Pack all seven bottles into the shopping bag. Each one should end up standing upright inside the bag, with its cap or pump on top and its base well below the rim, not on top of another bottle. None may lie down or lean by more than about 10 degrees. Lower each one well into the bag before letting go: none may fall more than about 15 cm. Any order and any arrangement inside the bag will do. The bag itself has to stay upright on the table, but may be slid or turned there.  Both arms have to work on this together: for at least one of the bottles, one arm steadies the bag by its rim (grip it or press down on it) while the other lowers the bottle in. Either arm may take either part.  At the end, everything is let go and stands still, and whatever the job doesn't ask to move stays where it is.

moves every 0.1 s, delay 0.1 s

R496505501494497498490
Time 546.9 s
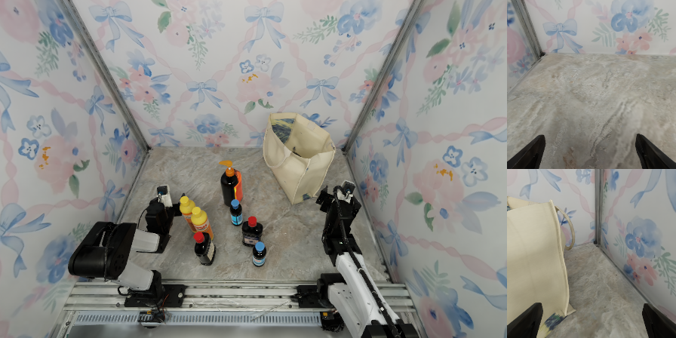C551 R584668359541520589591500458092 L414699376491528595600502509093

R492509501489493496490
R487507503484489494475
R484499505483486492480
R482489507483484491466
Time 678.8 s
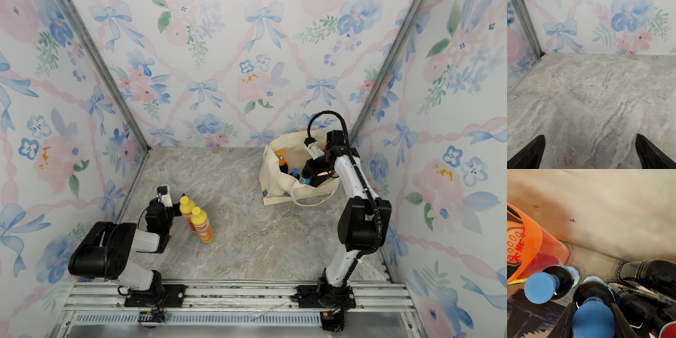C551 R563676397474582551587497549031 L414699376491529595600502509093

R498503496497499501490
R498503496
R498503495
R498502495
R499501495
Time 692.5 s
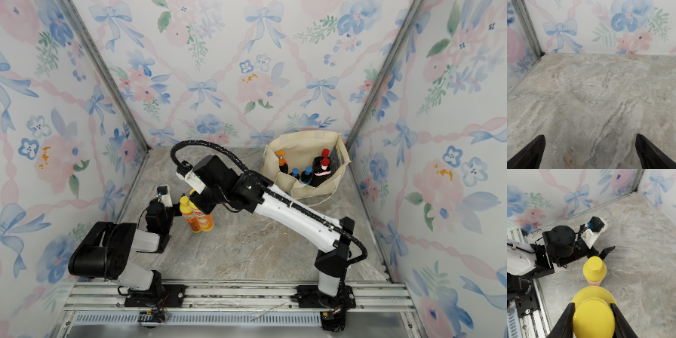C551 R459639339434566536548499588031 L414699376491529595600502509093

R560466519501514499490
R560459520503515502490
R559456520505515504490
R557456520506515505490
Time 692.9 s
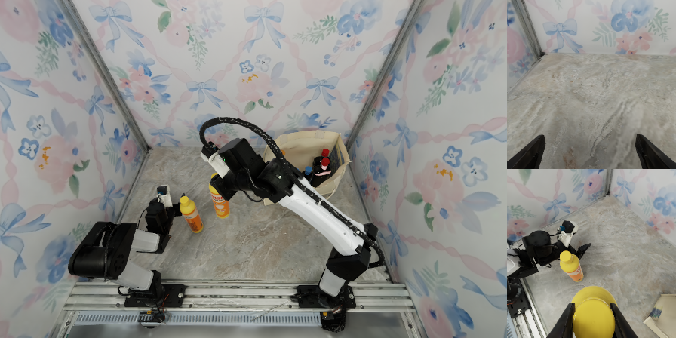C551 R476626346438562548561498579031 L414699376491529595600502509093

R554458522507515507490
R552460523508516507490
R551460524509516508490
R549457525511516509490
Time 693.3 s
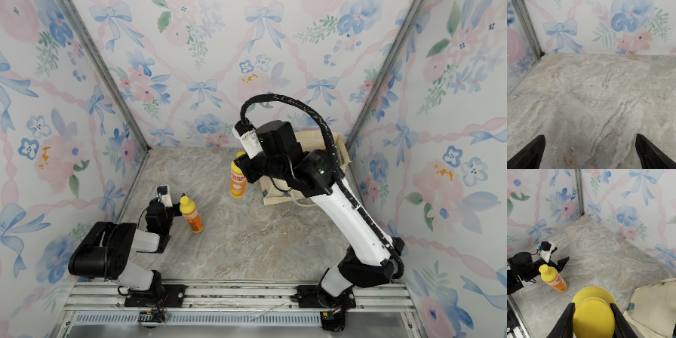C551 R495610352442551564574498568031 L414699376491529595600502509093

R550457527512516509490
R550456529514516510490
R544462529513515507490
R537468528512513505490
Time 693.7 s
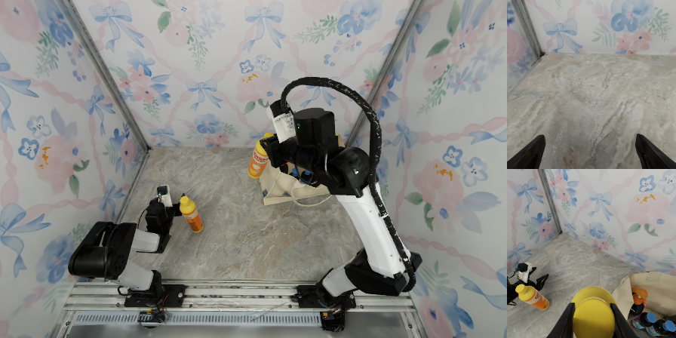C551 R514599359453539579585499552031 L414699376491529595600502509093

R530474527511511504490
R528482530510511501490
R529487532509511499490
R521491528508508498490
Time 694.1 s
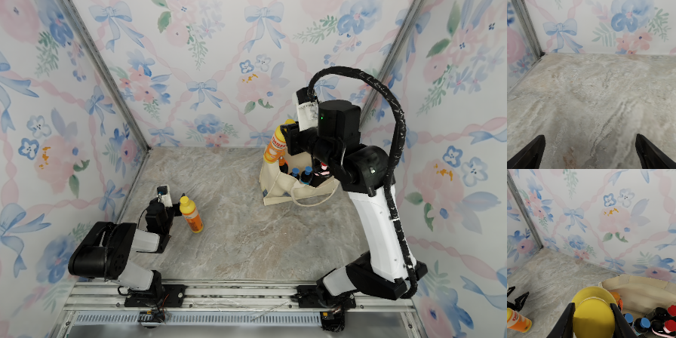C551 R527593365464532588592499538031 L414699376491529595600502509093

R517497528506506496490
R512502528504505496490
R509505527503504495490
R505505526503503496490
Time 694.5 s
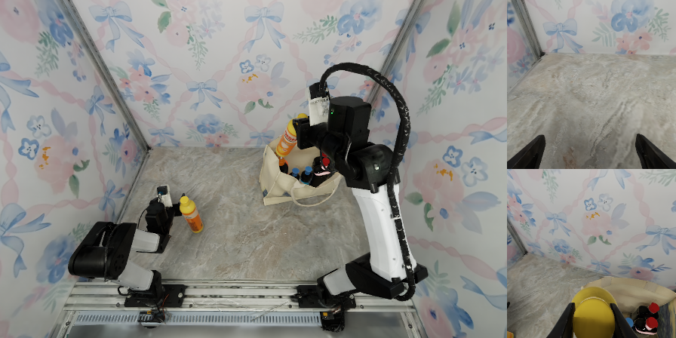C551 R535592369473531591595496530031 L414699376491529595600502509093

R502507526502502496490
R501508526502502496490
R501508526502502497490
R500509526501501497490
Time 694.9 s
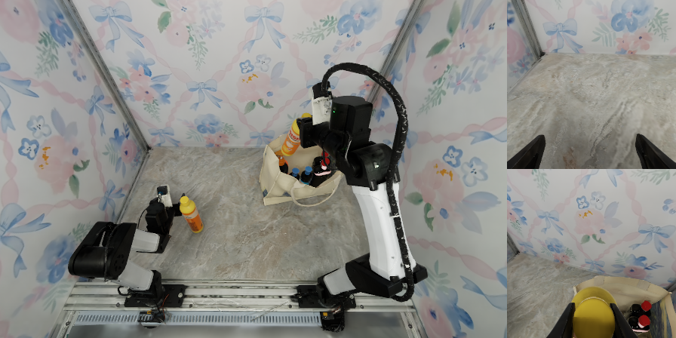C551 R538593371477531592596494527031 L414699376491529595600502509093

R500508525501501497490
R500507524501501497490
R498508525501501496490
R496508524501500497490
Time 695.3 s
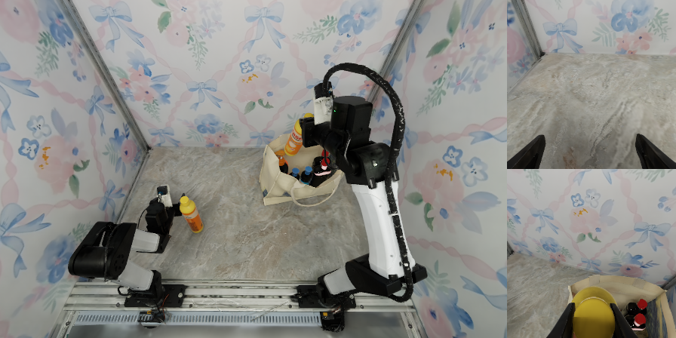C551 R541594373479532592597493524031 L414699376491529595600502509093

R495508524501500497490
R495508524
R494508523
R494508523
R494508523
R495507520
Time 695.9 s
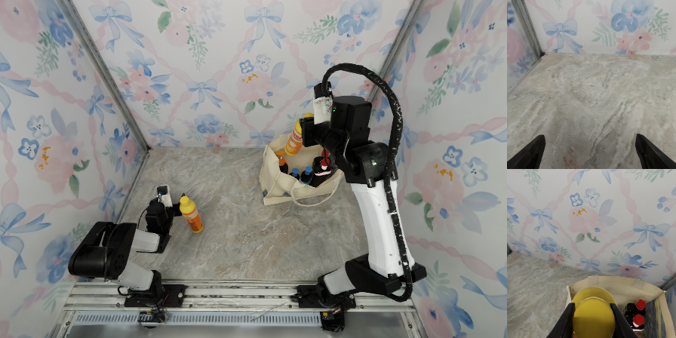C551 R540595374480532592597492524031 L414699376491529595600502509093

R497503514
R499498505
R501494499
R501493497
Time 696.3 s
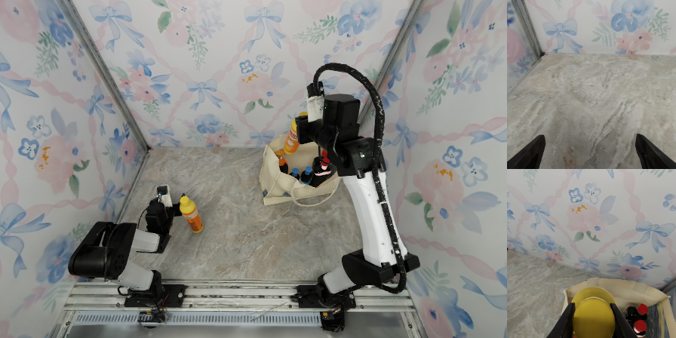C551 R539598380480533592596490524031 L414699376491529595600502509093

R501495496
R501496496
R502497496
R501497496
R504501501500501499490
R507505505
R510510510499502498490
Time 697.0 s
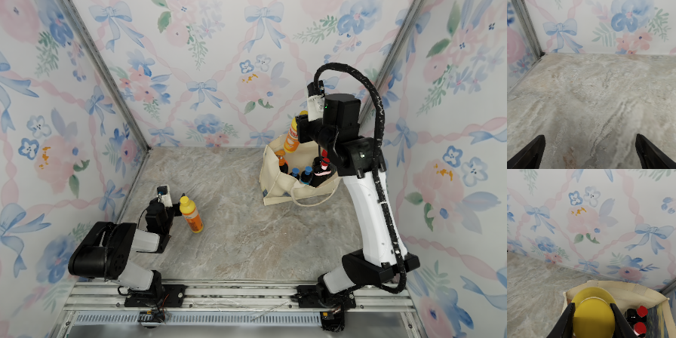C551 R540597380481532593597490524031 L414699376491529595600502509093

R510515513498502498490
R508519516497501498490
R506521519498501499490
R506527524497501499490
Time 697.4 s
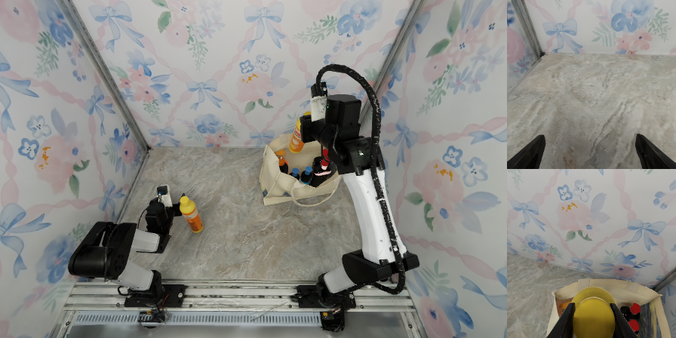C551 R544601383485534593597488520031 L414699376491529595600502509093

R507532528496501499490
R507536529495500499490
R506540531495499500490
R503545532494498500490
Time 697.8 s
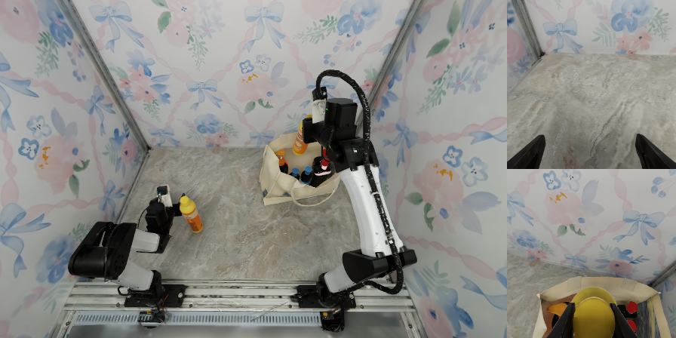C551 R548608390489537592598488516031 L414699376491529595600502509093

R501547530493498501490
R498548528493497501490
R498547526493496502490
R498547523493496502490
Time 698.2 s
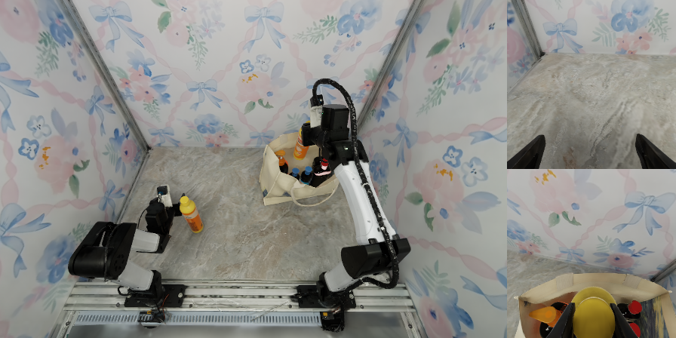C551 R551621397490542590598489516031 L414699376491529595600502509093

R497549522492496502490
R496551520491496502490
R495551518490496502490
R494551516489495502490
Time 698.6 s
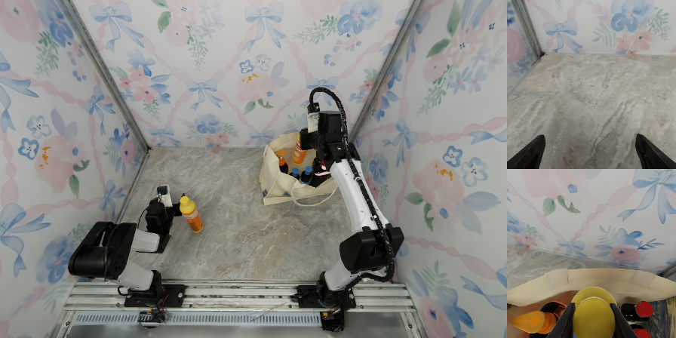C551 R552633403489547587598491518031 L414699376491529595600502509093

R494549513489496502490
R494546510490496502490
R494543508490496502490
R495535505491496502490
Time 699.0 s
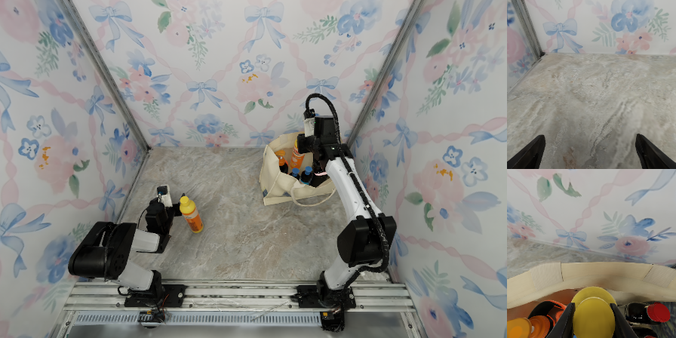C551 R552643407487553584598493520031 L414699376491529595600502509093

R495532504491496502490
R495532503492496502490
R494532502491496502490
R494531501491497501490
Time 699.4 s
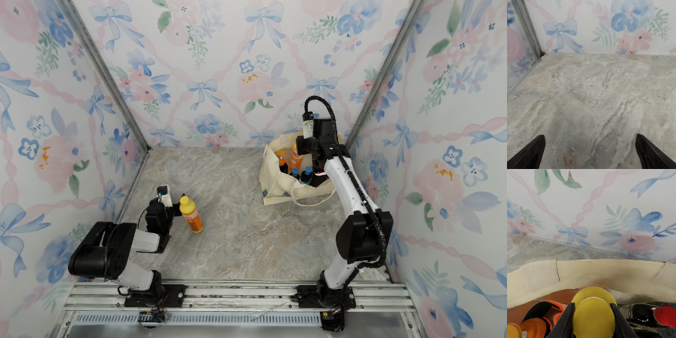C551 R552647408486555582598494521031 L414699376491529595600502509093

R495531501491497501490
R495530500491497501490
R495530500491497501490
R495531500491497501490
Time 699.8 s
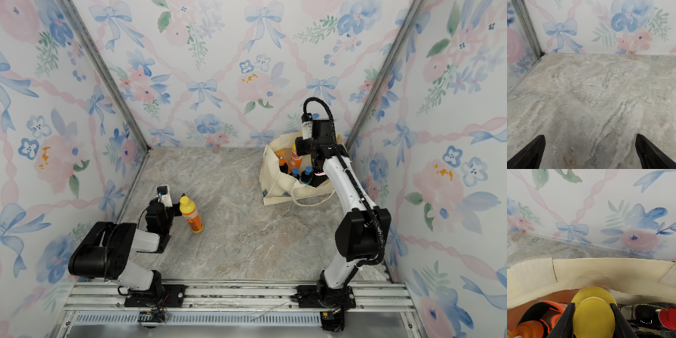C551 R551650409485556581598495522031 L414699376491529595600502509093

R495533499490497501490
R496530498491497501490
R496527497491497501490
R496525497492497501490
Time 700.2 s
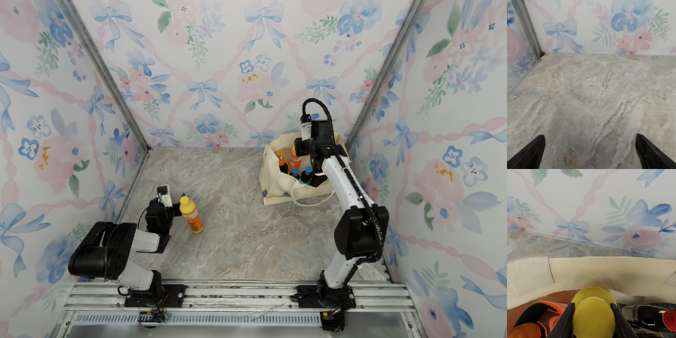C551 R551652410485558580597495522031 L414699376491529595600502509093

R496524497492498502490
R496524497492498502490
R496524497492498502490
R496522496492498501490
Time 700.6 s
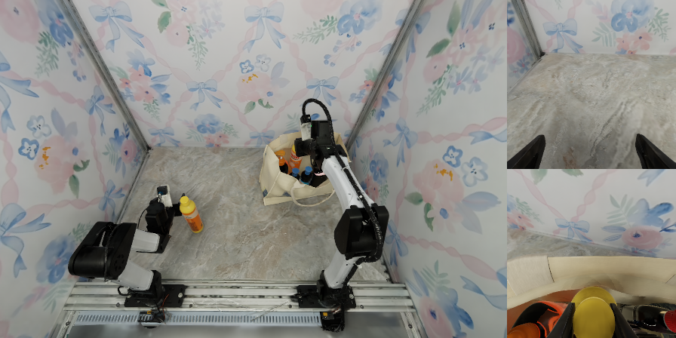C551 R551653410484558580597495523031 L414699376491529595600502509093

R497518496494499501490
R498510495496499501490
R499505495
R500500497
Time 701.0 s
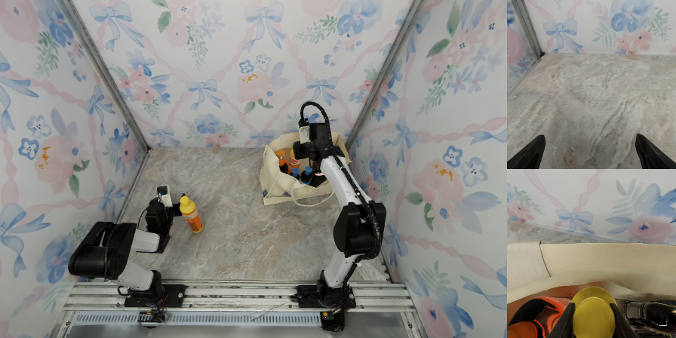C551 R550659410483562577597497524031 L414699376491529595600502509093

R500498498
R501498498
R501498498
R501497499
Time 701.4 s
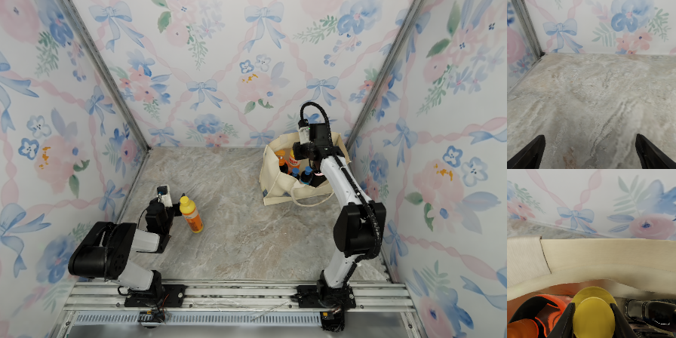C551 R550659410482563576597498525031 L414699376491529595600502509093

R501497499
R501497499
R501506500498500500490
R500515500496500500490
R500521500496500501490
R499527500496499501490
R499526501496499501490
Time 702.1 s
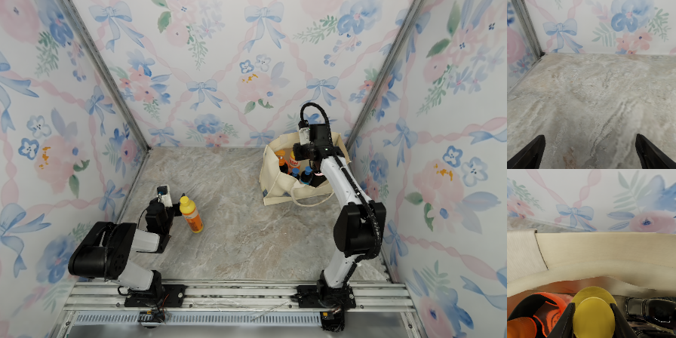C551 R550661409482564574597498525031 L414699376491529595600502509093

R498519503
R498510505500500501519
R497508505500499501519
R497508504500499500518
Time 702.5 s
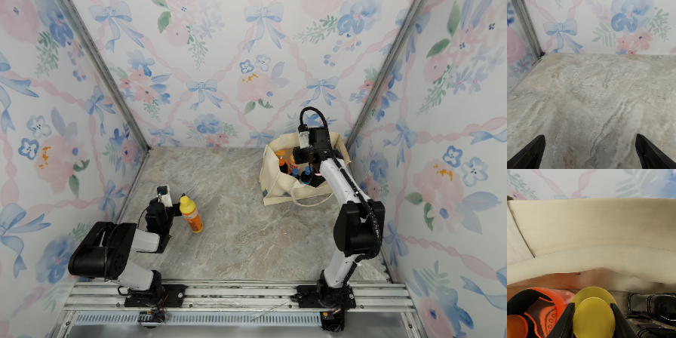C551 R551664409482564574597499525039 L414699376491529595600502509093

R498516498495500500500
R499522494492500499500
R500525492491500499500
R500525492491500499500
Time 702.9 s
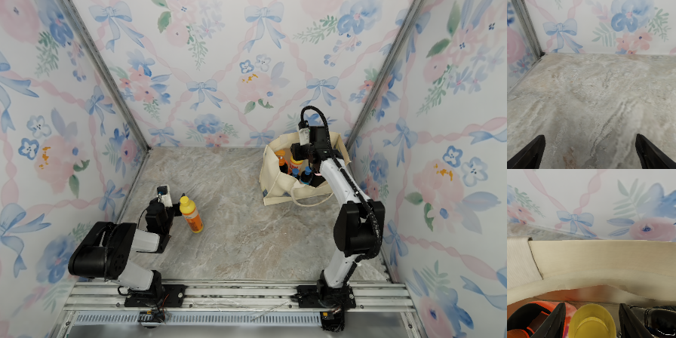C551 R550661412481559578597498525049 L414699376491529595600502509093

R502515488491501495500
R504504485492501492500
R505494483495501490500
R503482483499500489500
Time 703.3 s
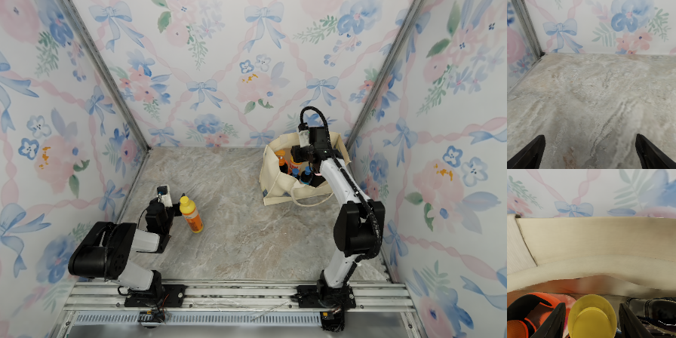C551 R551664409483564575597497524049 L414699376491529595600502509093

R498474479502498489500
R495468476503497489500
R488463473505495491500
R483461472506494492500
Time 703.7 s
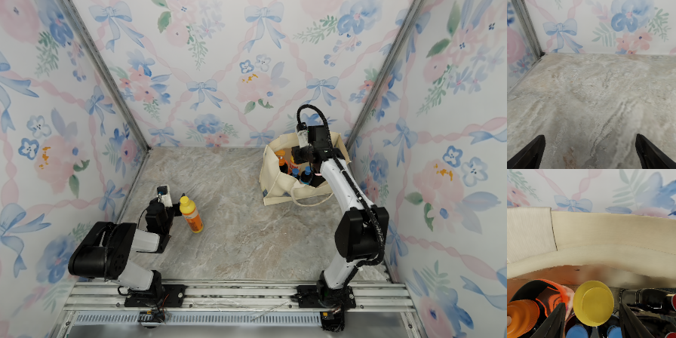C551 R550659404487566574596490526049 L414699376491529595600502509093

R477465471505493494500
R474470472504492495500
R471476473502492497500
R469479473502492498500
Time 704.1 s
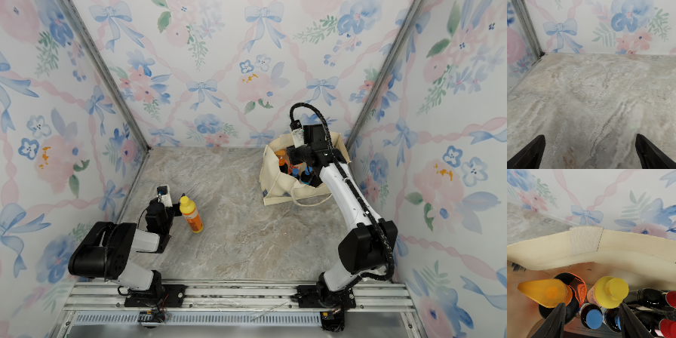C551 R542649396483562577593485533049 L414699376491529595600502509093

R477484479501494498500
R476486478501493499500
R474487478500493500500
R475488479500493500500
